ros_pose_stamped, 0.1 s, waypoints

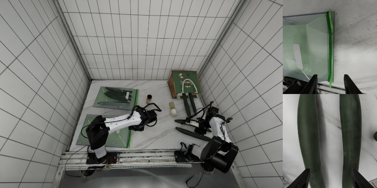R 179 -382 69, 15 7 -99, 91 -41 10, 68. L 178 90 110, 19 28 -94, -7 -95 -29, 43. Camera -137 67 909, 61 -4 -79, -2 -100 3
right_pose: {position: {x: 0.1792, y: -0.3822, z: 0.0686}, orientation: {x: 0.836, y: 0.542, z: 0.081, w: 0.009}}
right_gripper: {position: 0.0680}
left_pose: {position: {x: 0.1777, y: 0.0899, z: 0.1095}, orientation: {x: -0.984, y: 0.047, z: -0.089, w: 0.145}}
left_gripper: {position: 0.0432}

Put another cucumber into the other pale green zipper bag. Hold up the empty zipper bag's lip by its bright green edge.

right_pose: {position: {x: 0.1291, y: -0.4055, z: 0.0788}, orientation: {x: 0.807, y: 0.591, z: 0.007, w: -0.008}}
right_gripper: {position: 0.0685}
left_pose: {position: {x: 0.1770, y: 0.0901, z: 0.1086}, orientation: {x: -0.984, y: 0.048, z: -0.089, w: 0.146}}
left_gripper: {position: 0.0434}
